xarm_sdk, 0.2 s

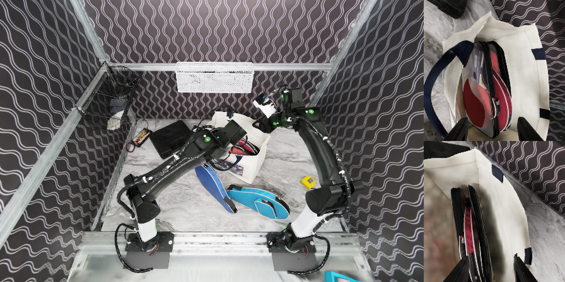R 420 -164 323, 55 48 -69, 69 -73 4, 43. L 329 7 306, 73 -4 -68, 58 -50 65, 49. Camera -123 38 883, 62 0 -79, 0 -100 0
right.set_servo_cartesian([420.5, -164.1, 323.2, 176.7, -46.4, 45.9])
right.set_gripper_position(393)
left.set_servo_cartesian([328.7, 7.1, 306.5, 136.5, -19.9, 67.0])
left.set_gripper_position(446)

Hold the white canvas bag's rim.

right.set_servo_cartesian([419.1, -119.2, 305.4, 181.1, -41.6, 50.3])
right.set_gripper_position(382)
left.set_servo_cartesian([320.7, 28.1, 299.7, 139.9, -22.0, 71.0])
left.set_gripper_position(437)
